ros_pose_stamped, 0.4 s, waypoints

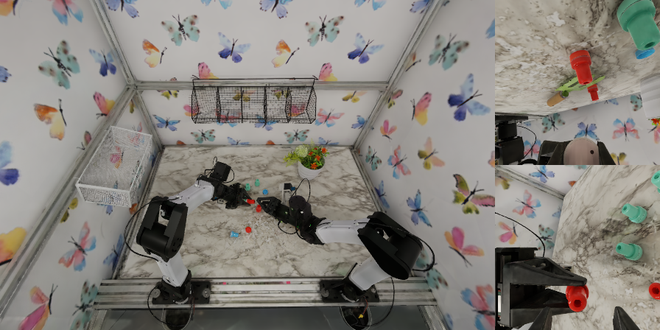R 299 2 131, 61 73 -30, 13 -47 -87, 46. L 315 63 111, 5 -74 -67, 96 -14 22, 26. Camera -128 75 887, 64 -1 -77, -1 -100 1
right_pose: {position: {x: 0.2995, y: 0.0019, z: 0.1306}, orientation: {x: -0.799, y: 0.112, z: -0.312, w: 0.502}}
right_gripper: {position: 0.0458}
left_pose: {position: {x: 0.3153, y: 0.0632, z: 0.1106}, orientation: {x: 0.719, y: 0.564, z: -0.229, w: 0.335}}
left_gripper: {position: 0.0255}

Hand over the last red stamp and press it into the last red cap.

right_pose: {position: {x: 0.3050, y: 0.0379, z: 0.1156}, orientation: {x: -0.796, y: 0.111, z: -0.315, w: 0.505}}
right_gripper: {position: 0.0460}
left_pose: {position: {x: 0.3148, y: 0.0634, z: 0.1103}, orientation: {x: 0.719, y: 0.564, z: -0.230, w: 0.334}}
left_gripper: {position: 0.0147}
